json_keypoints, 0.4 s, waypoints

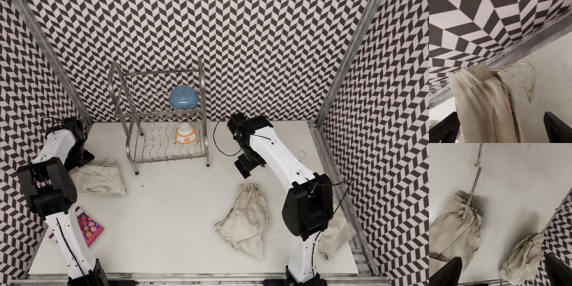R 361 -212 179, 17 -33 -93, 44 -82 37, 94. L 411 514 83, -4 46 -89, 85 -45 -28, 89. Camera -112 -52 889, 63 0 -78, -1 -100 -1
{"right": {"points": [340.9, -172.7, 290.6, 335.8, -165.8, 158.0, 386.0, -258.9, 200.2]}, "left": {"points": [416.3, 458.7, 189.8, 457.1, 488.8, 68.2, 364.9, 538.3, 98.3]}}

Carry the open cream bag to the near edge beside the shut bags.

{"right": {"points": [340.8, -172.7, 290.6, 335.6, -165.3, 157.8, 386.3, -259.4, 200.4]}, "left": {"points": [417.2, 459.6, 187.8, 453.2, 491.6, 67.5, 371.4, 537.7, 95.0]}}
